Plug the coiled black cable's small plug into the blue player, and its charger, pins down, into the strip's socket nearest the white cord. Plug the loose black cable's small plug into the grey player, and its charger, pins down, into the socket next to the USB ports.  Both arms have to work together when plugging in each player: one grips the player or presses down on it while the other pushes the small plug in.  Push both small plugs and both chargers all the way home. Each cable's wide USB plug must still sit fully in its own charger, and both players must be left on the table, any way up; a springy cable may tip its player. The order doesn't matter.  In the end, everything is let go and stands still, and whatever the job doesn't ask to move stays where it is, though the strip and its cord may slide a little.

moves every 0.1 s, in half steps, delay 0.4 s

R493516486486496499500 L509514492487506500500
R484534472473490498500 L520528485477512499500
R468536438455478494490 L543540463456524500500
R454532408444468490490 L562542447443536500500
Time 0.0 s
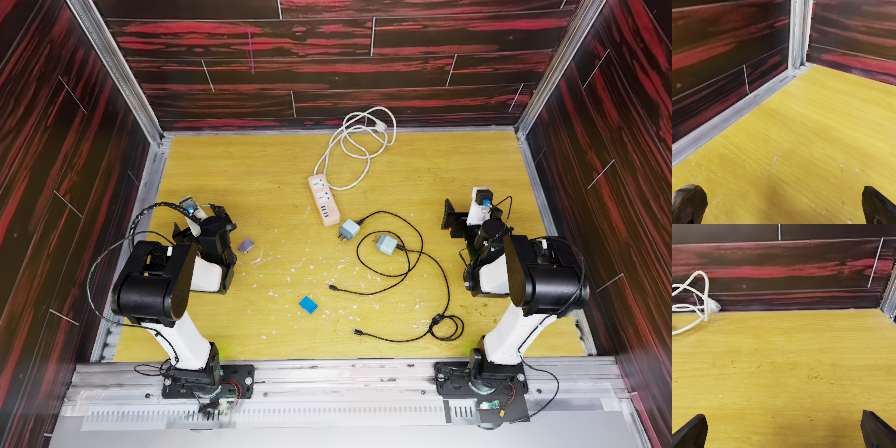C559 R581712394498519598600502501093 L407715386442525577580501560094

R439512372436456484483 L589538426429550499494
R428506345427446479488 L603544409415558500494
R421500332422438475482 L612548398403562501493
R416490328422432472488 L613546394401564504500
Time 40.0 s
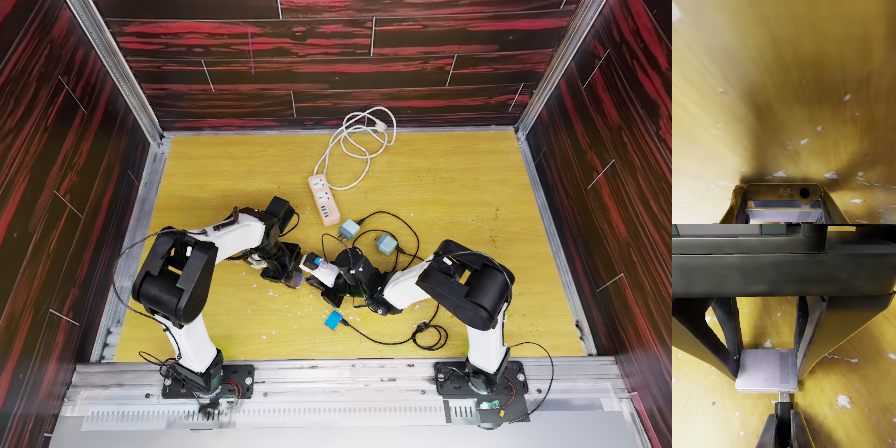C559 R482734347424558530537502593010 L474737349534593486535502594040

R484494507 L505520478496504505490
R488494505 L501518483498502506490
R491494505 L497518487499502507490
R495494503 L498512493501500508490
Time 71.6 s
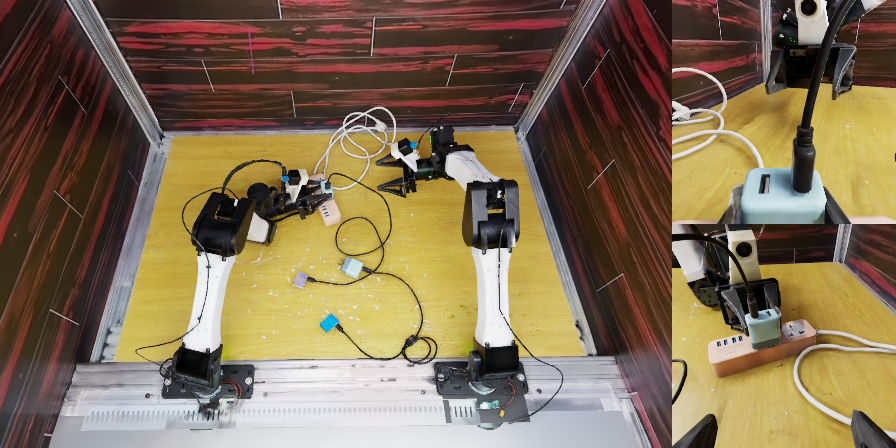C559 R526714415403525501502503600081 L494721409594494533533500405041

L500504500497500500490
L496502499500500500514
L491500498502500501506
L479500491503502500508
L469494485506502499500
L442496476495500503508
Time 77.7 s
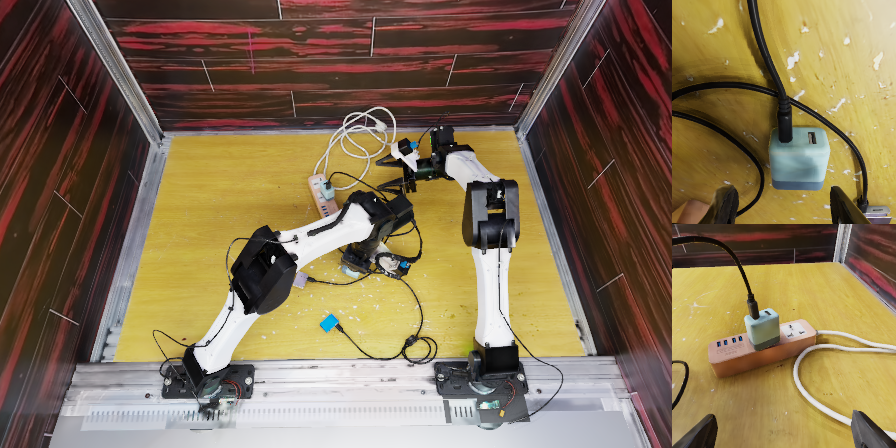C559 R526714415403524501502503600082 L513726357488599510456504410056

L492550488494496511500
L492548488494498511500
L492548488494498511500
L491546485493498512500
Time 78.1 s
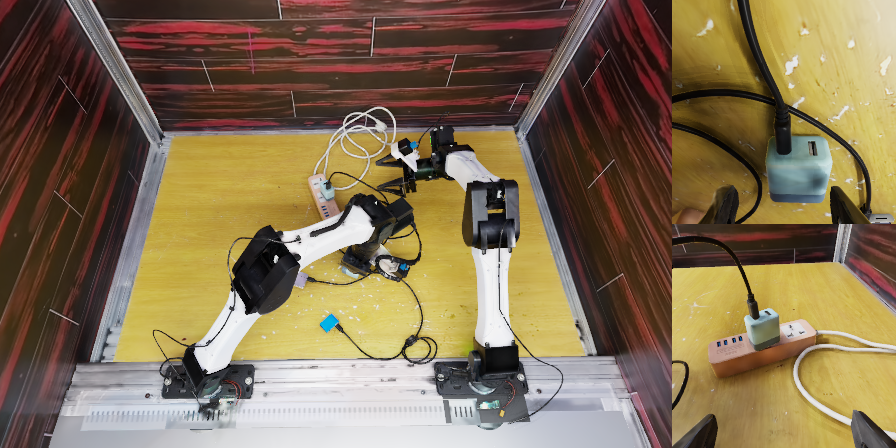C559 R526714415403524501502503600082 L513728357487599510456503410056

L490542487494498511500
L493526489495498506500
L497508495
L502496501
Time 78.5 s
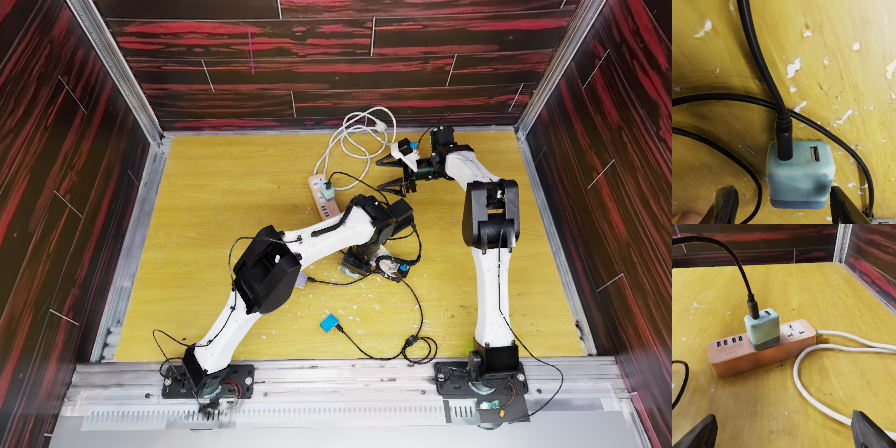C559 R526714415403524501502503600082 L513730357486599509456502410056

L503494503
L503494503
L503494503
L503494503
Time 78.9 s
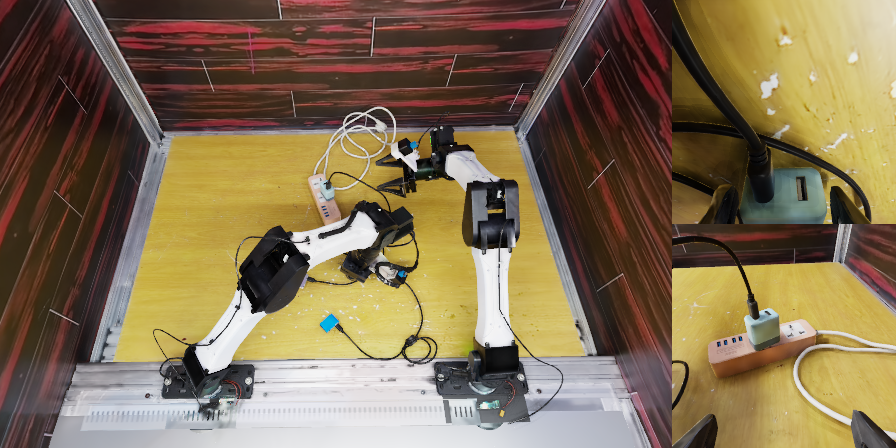C559 R526714415403524501502503600082 L511735355482598506457498410056

L502494501
L500494503
L500496503
L502496501
L500496503
L502496501501500498460
L502496501500500500460
L500496503500500500461
L502496501500500500460
L498500499500500500460
L496502499
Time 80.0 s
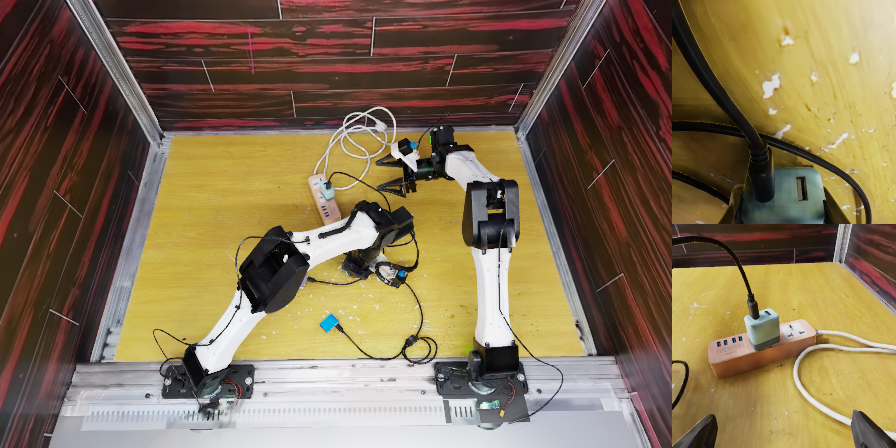C559 R526714415403524501502503600082 L511735355482598507457498410040

L496502499
L496502499
L497502497
L499492492494500495490
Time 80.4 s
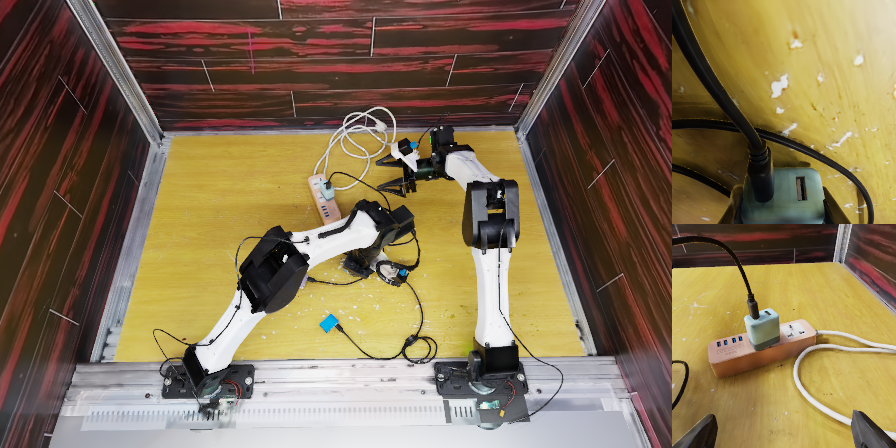C559 R526714415403524501502503600082 L512734355483598507457499410041

L502480488489500488490
L510446488483500470490
L517410488478502454490
L515384513482494434490
L515376535488486420490
L499400561494472415490
L490426582500460412490
L481444593502454409490
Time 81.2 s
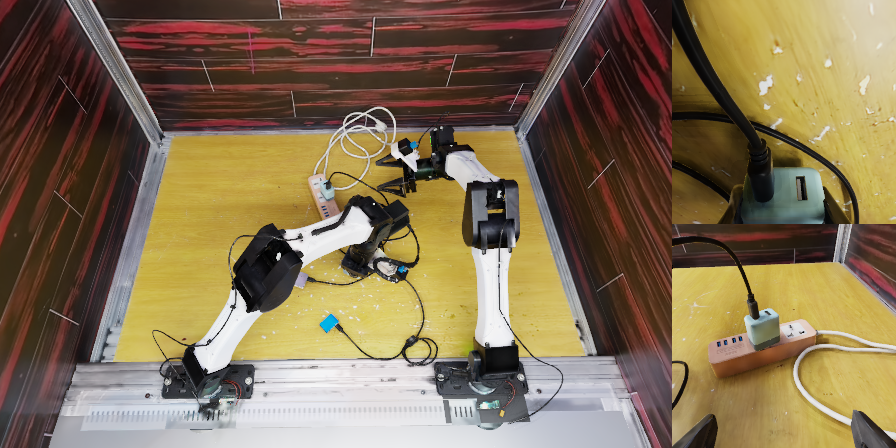C559 R526714415403524501502503600082 L512730354493600499459496409041

L480440603505450406490
L480426613511454398490
L479410620518458393490
L469400627525466391490
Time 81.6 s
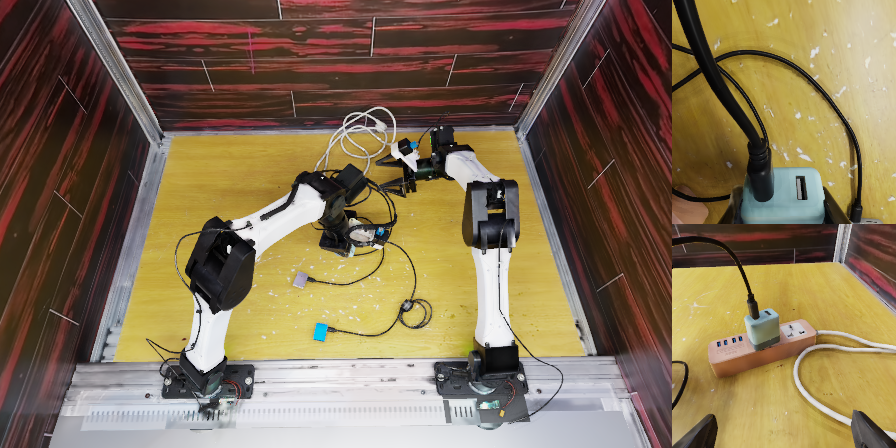C559 R526714415403524501502503600082 L505718363528596497477503403041

L459392629530472390490
L447392635536480395490
L435396633539486402490
L450426627533494421490
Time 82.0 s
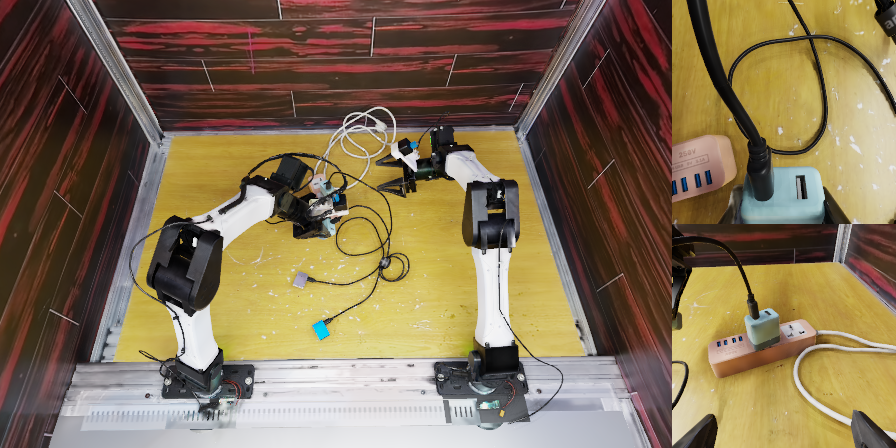C559 R526714415403524501502503600082 L493717377562578510511504401041

L466458611525498438490
L500474598517502457490
L527468597517504470490
L545464584519506480490
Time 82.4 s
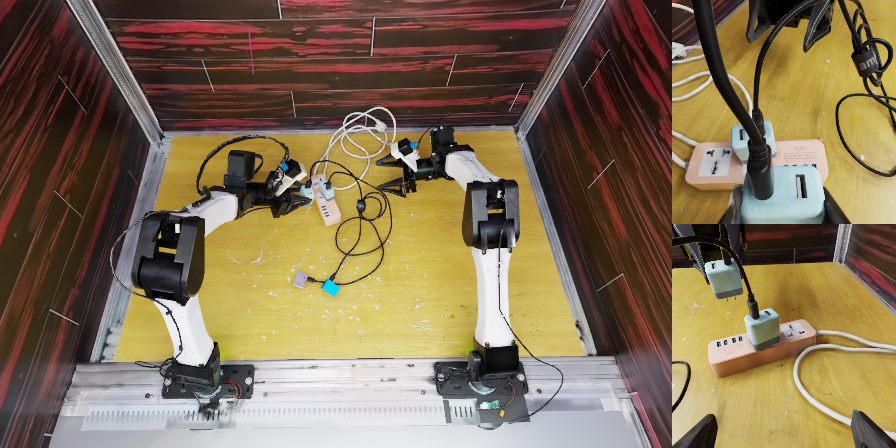C559 R526714415403524501502503600082 L480709399584543533535503407041

L557474570519506487490
L562494541515508491490
L561506527512506495490
L547508512511504496490
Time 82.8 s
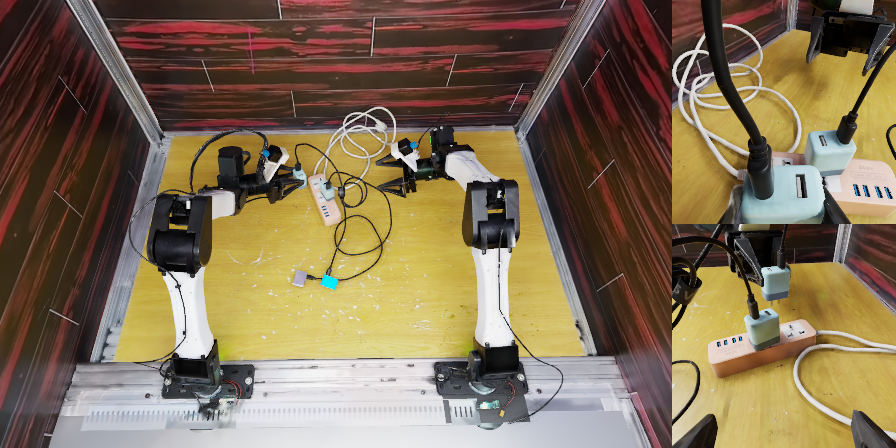C559 R526714415403524501502503600082 L476713415588526539541495409041

L533502507511502496490
L519490508514502496490
L514484509515502494490
L509486508514502496490
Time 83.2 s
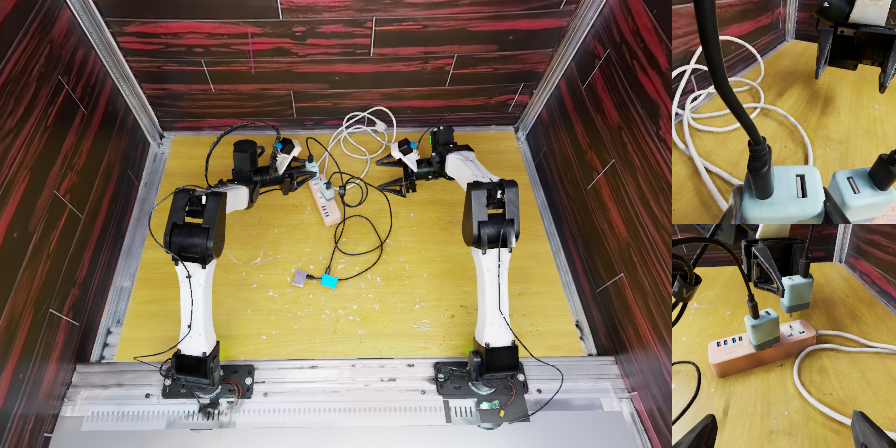C559 R526714415403524501502503600082 L485715421590523536538494408041

L509488508514502496490
L509490508513502497490
L509490508513502497490
L509490505511502499490
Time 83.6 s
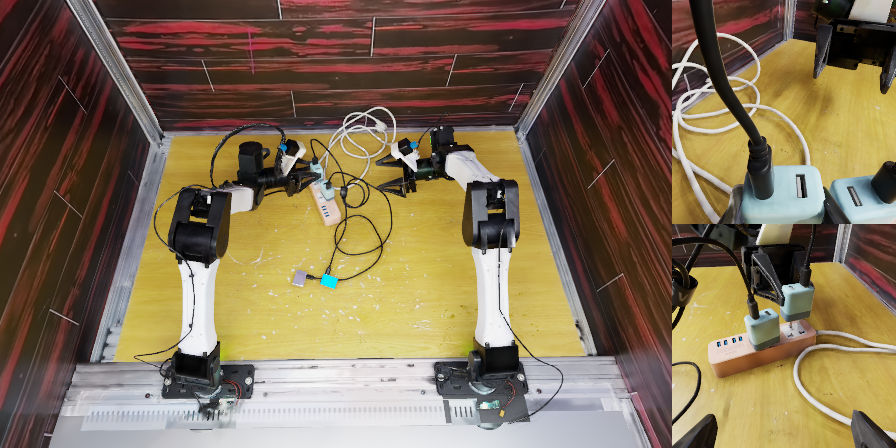C559 R526714415403524501502503600082 L487716421591522536538494408041

L507486504510502498490
L505484504508502499490
L502488504507500498490
L500494503
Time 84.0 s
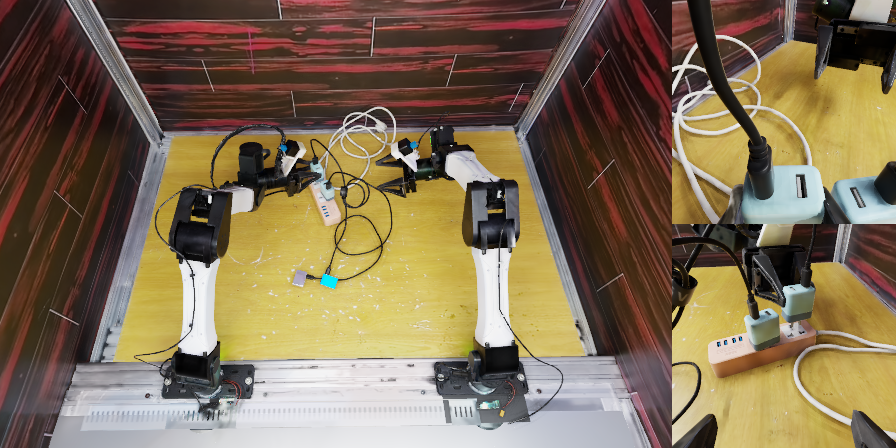C559 R526714415403524501502503600082 L487716421591521536538495408041

hold
hold
L498506499
L498506499
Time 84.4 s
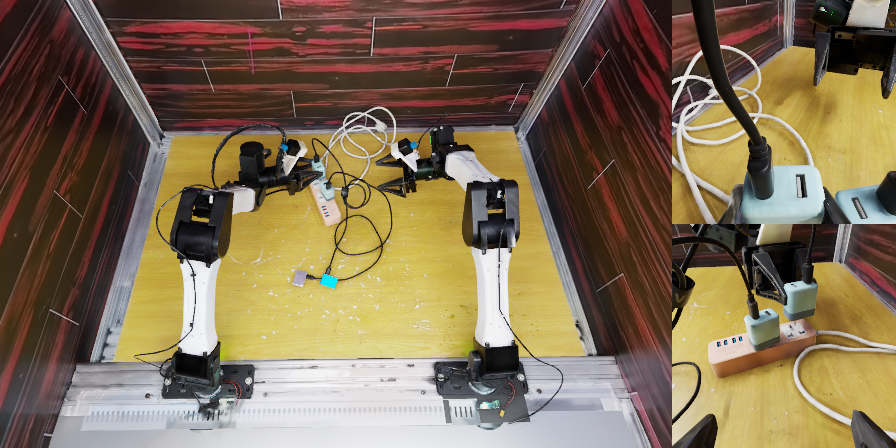C559 R526714415403524501502503600082 L488714422591519537538499407041

L498504499
L500504497
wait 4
L503504497
L504506495
L507506495
L508508494
L508506494
L507506495
L505506497
L505504497
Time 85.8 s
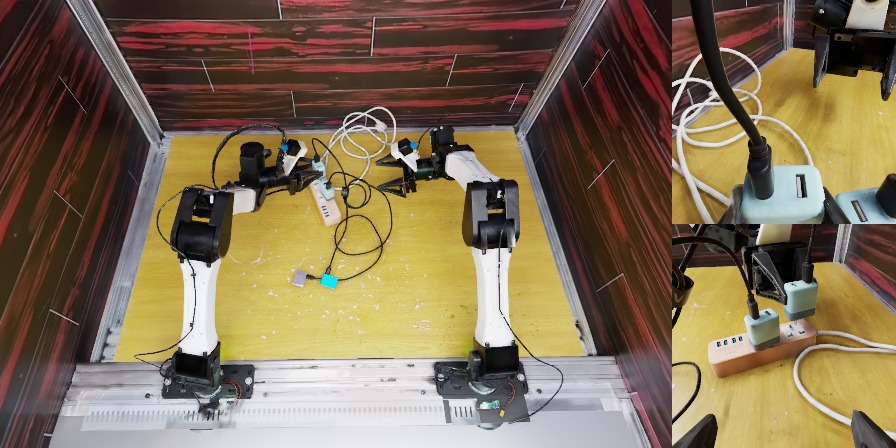C559 R526714415403524501502503600082 L488714422591518537538499407041

L503508497
L503510497
L501512498
L500514500
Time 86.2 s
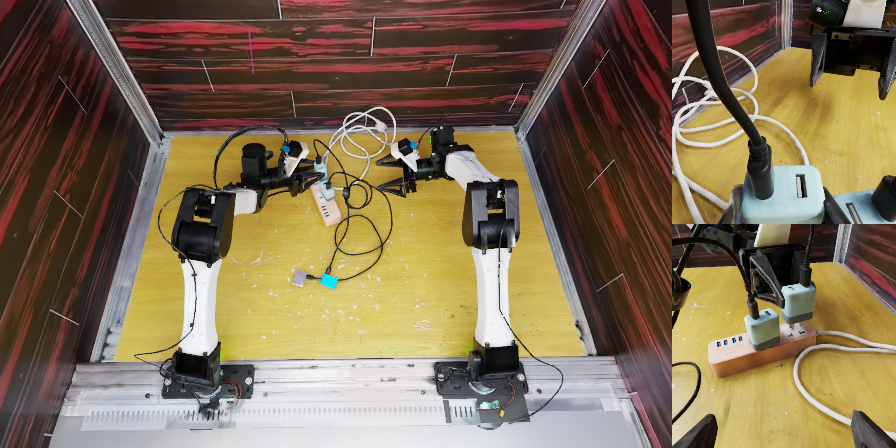C559 R526714415403524501502503600082 L489715421591519536537498407041

L501518498
L501518498
L501520498
L501520498499500502490
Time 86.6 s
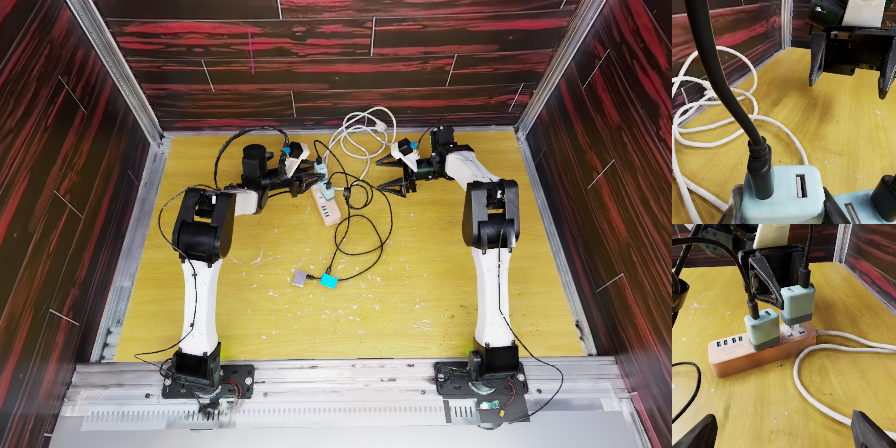C559 R526714415403524501502503600082 L490715421591518537537499407041

L501520498497498503490
L500520497
L500518497496498502490
L500522497
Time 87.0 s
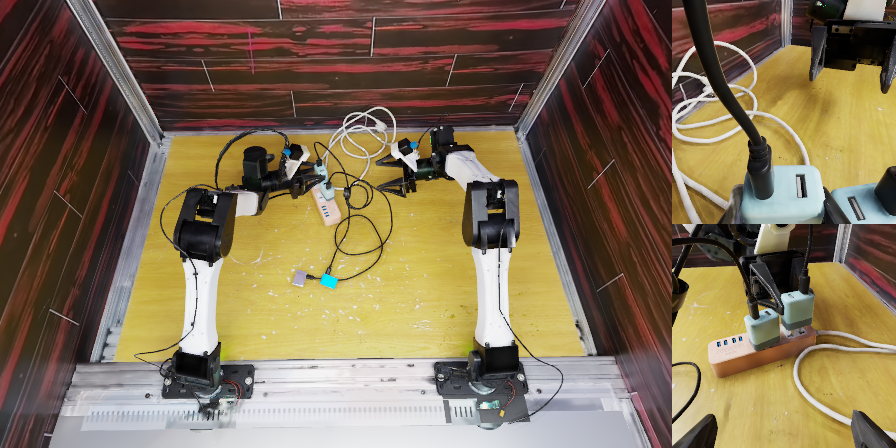C559 R526714415403524501502503600082 L490717421591518536537499407041

L500520497
L501516496
L501512496
L501508496
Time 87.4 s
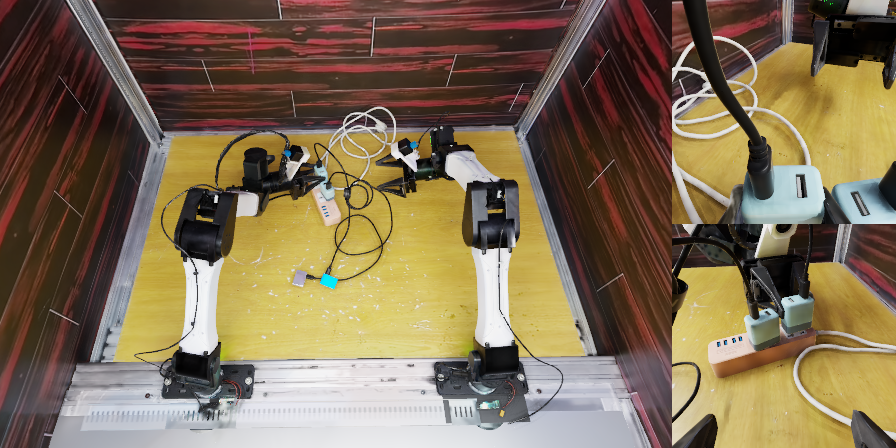C559 R526714415403524501502503600082 L490719421591519537538498407041

L500508497
L501508496
L501508496
L500508497
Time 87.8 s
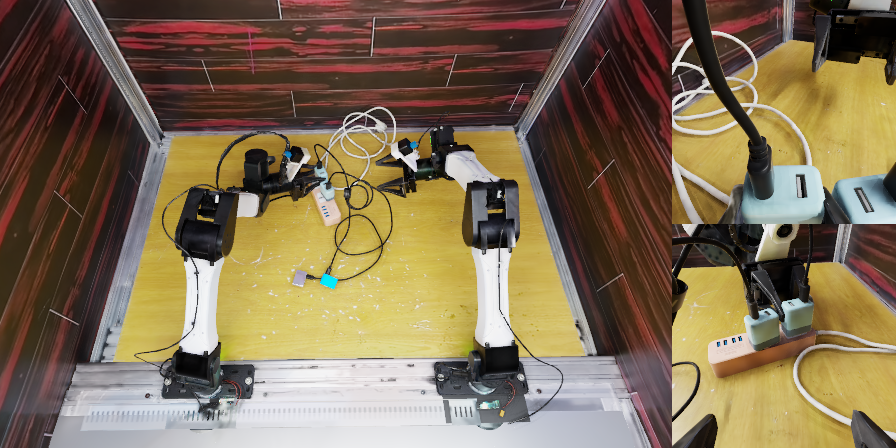C559 R526714415403524501502503600082 L490720421591520537538497408041

L500508497
L500508497
L500508497
L500508497
L500506497
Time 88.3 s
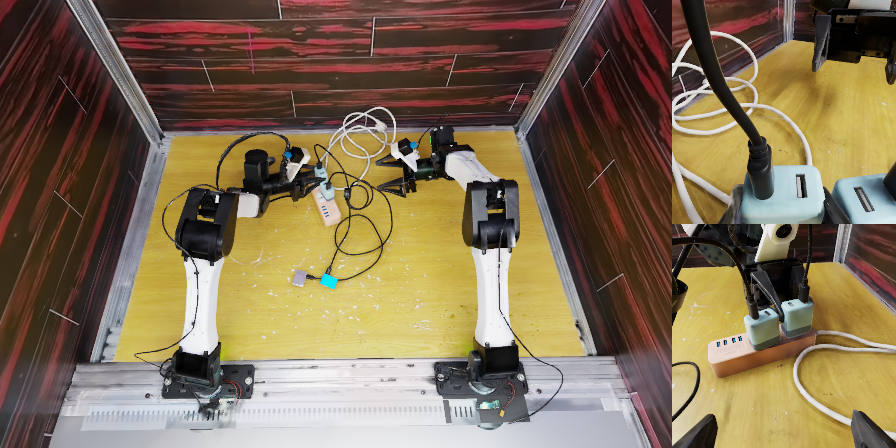C559 R526714415403524501502503600082 L490720421591519537539498408041

L500506497
L500506497
L500506497
L500506497
L500506497
L498536493487500503490
L495564488481498505490
L490614471461496510490
L484664456442492514490
L482680449435492516490
L480690442428490519490
L480688442428490519490
L480686442426490517490
L486638460446494513490
L492590478465496508490
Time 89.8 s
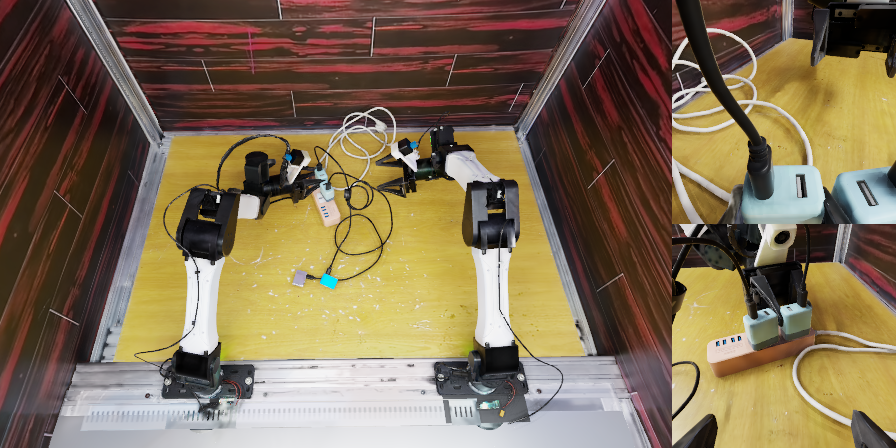C559 R526714415403524501502503600082 L490722420591519537538499408041

L498548490482498503490
L502504501498502499490
L500506503
L502510501
L502510501
L499510502
L499510502
L502510501
L502510501
L499510502
L499510502
L499510502
L499510502
L499508502
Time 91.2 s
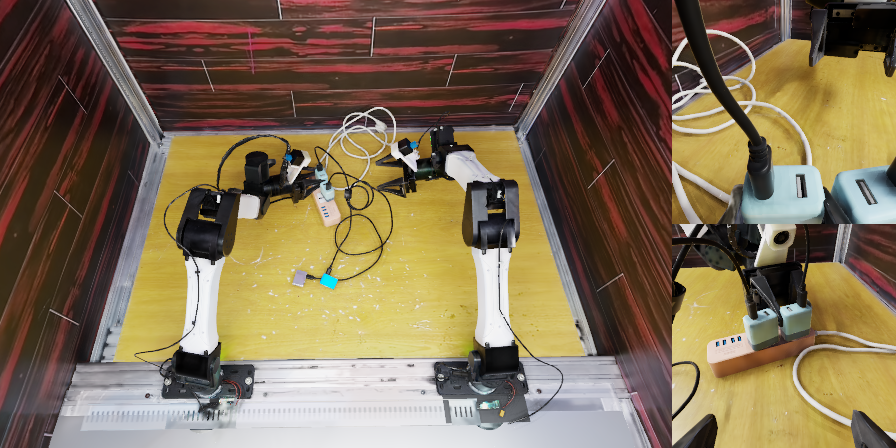C559 R526714415403524501502503600082 L490722420591519537537500407041

L499508502
L497506503
L499504504
L495500503500500500514
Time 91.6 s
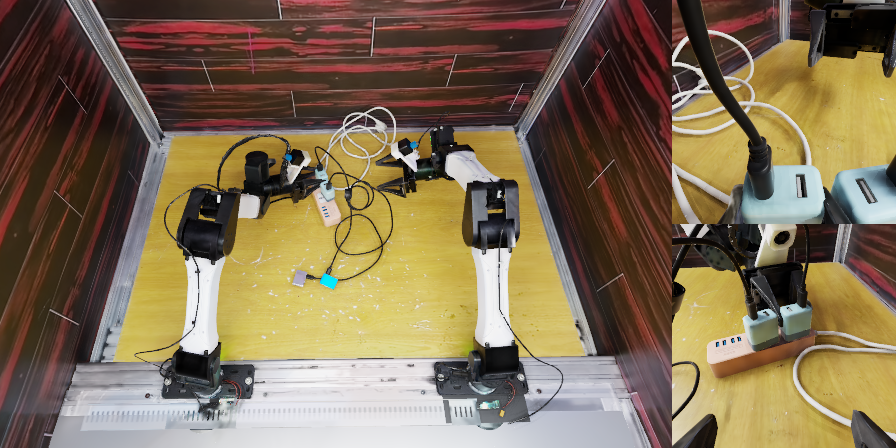C559 R526714415403524501502503600082 L490722420591519536537499407041

L492498504
R501500498498500499500 L483496496500502500508
R501502496496500499500 L472472493510502498500
R509496492490500500500 L450462479501502498500
R519492490486500499500 L431458464492502501500
R536476506497500500500 L409448428478500518515
R552466522509500502500 L400438398469498534515
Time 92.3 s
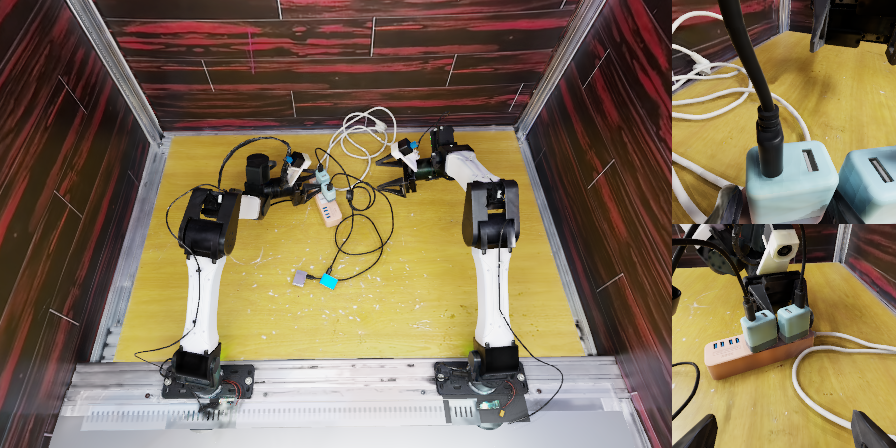C559 R526714415403524501502503600082 L489726420591521535537495407051

R568472522507500501500 L408418360474518557519
R574480511 L421388344491538570512
R556494494489498501500 L437382371509554564513
R538504479482496503500 L447390392518564556507
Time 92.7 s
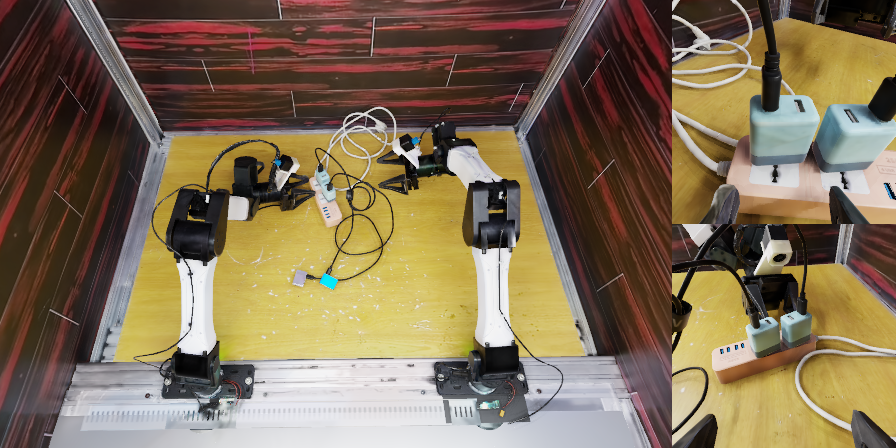C559 R528709416403525500501503600082 L480727412590530532538483409059

R517514470476496504500 L458410432528556538506
R503514474479496504500 L468426463535544524500
R498514483485496503500 L478446482531528510500
R499514489489496501500 L486450499529518503500
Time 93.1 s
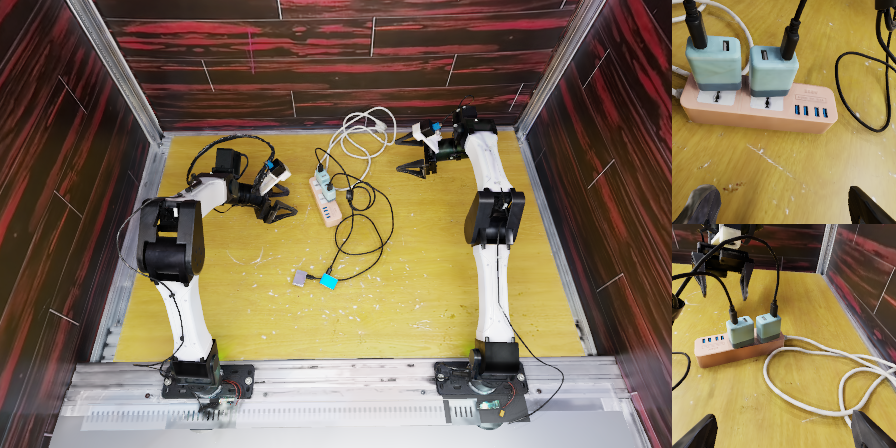C559 R540702423403525505503493600082 L470718395580558515531481407079

R498516493490496502500 L488450511528510500500
R499518494490498502500 L492450519527506499500
R500516497493498502500 L492450522528504497500
R498510499 L494450523528504497500
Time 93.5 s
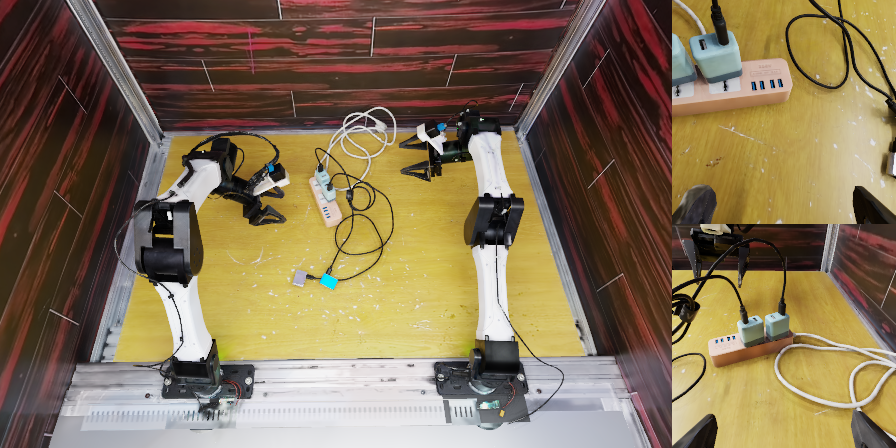C559 R541702420403525503503498600082 L466713388574567501514487402083

L495452522525502497500
R500494500 L499456517521502496500
R499494502 L501462511515500497500
L502474507510500498500
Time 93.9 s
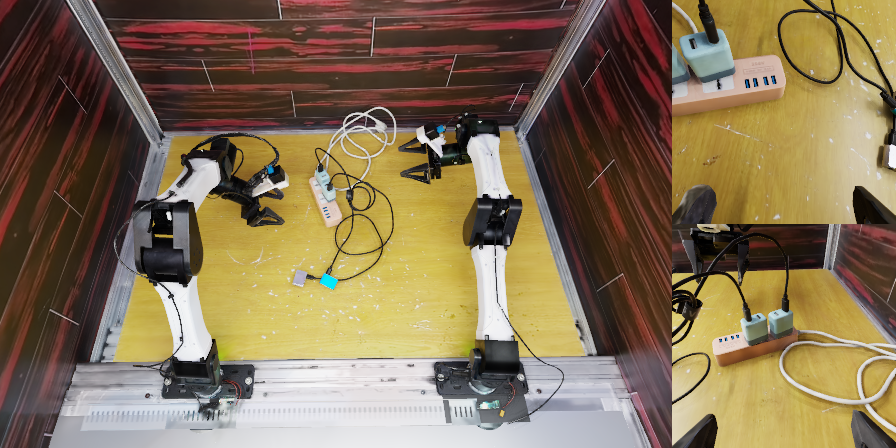C559 R541704419403524502503503600082 L465713387573568501511489401083

L503490503
hold
L501504498
L503504497
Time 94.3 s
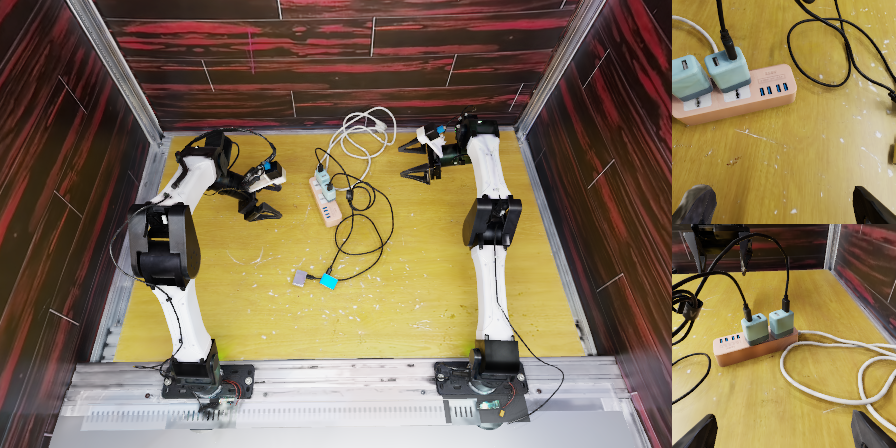C559 R541704419403524502503502600082 L464708389573568506510498401083

L503504497
L501504498
L500506497
L500506497
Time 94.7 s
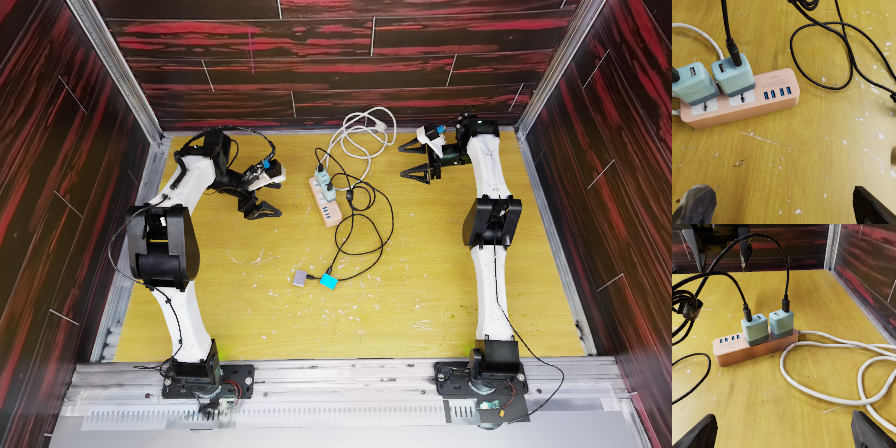C559 R541704419403524502503502600082 L464707390574567508510500401083

L500506497
L500506497
L500506497
L500506497
L500506497
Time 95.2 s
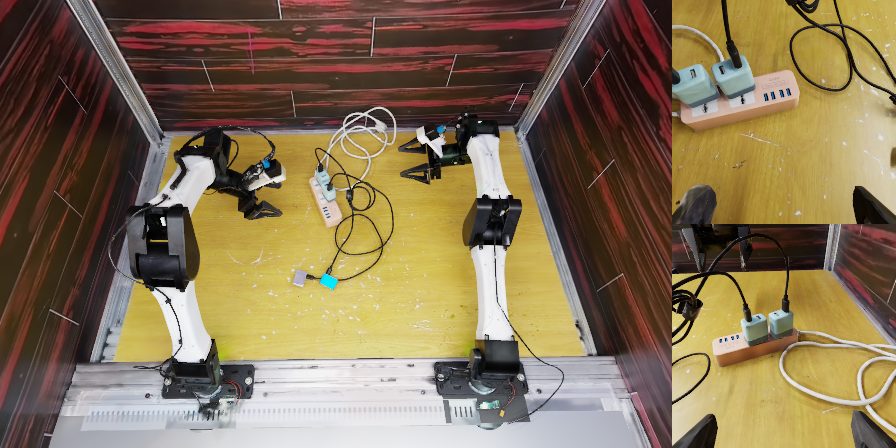C559 R541704419403524502503502600082 L465706390574567508510500401083

L500506497
L500504497
L500504497
L501504498
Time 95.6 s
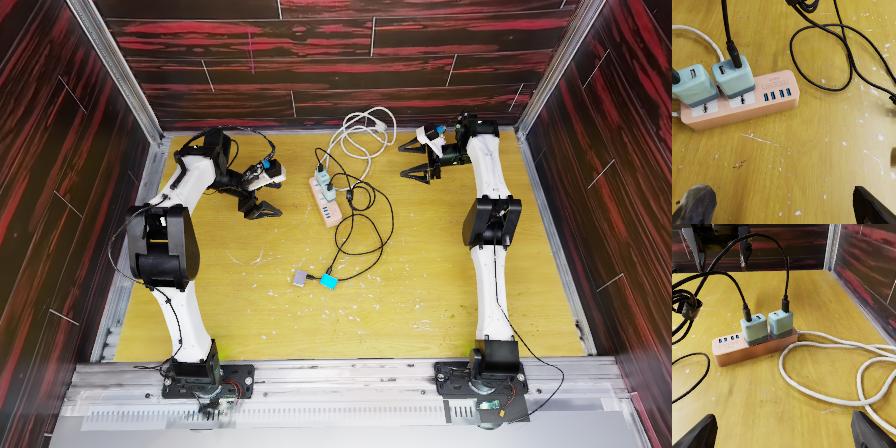C559 R541704419403524502502502600082 L465706390574567508510500401083

hold
hold
hold
hold
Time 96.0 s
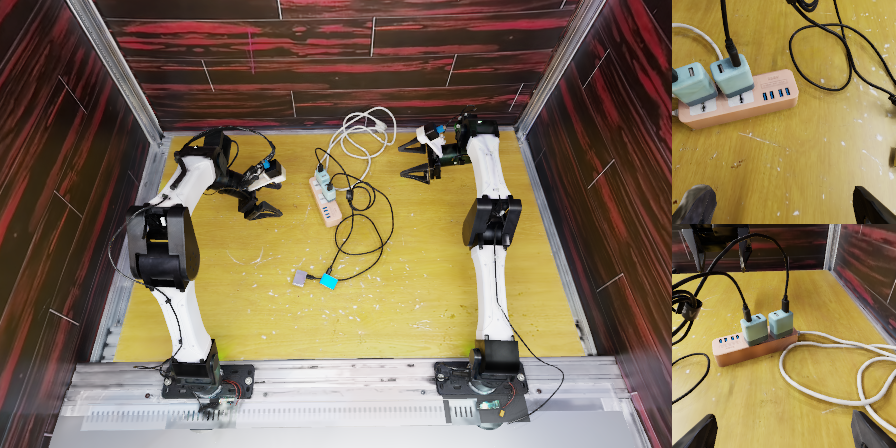C559 R541704419403524502503502600082 L465707389574567507510499401083

done
